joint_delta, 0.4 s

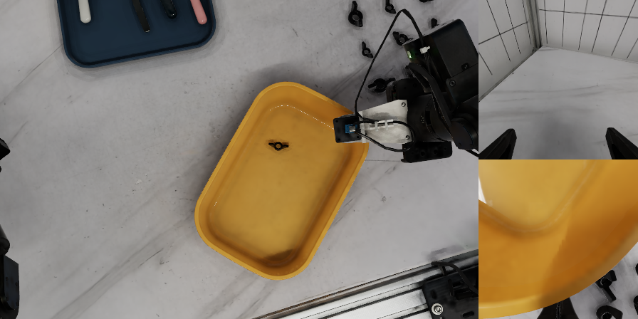R joints 11 82 40 -33 -7 -69, 254 -232 24, 22 17 -96, 97 -16 19, 3. L joints -3 91 24 48 -22 -9, 395 349 99, 89 33 -32, 35 -94 3, 91. Camera 156 8 772, 14 -3 -99, -29 -96 -1

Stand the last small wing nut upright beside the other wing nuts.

R504479530446501504521 L500500500500500500501
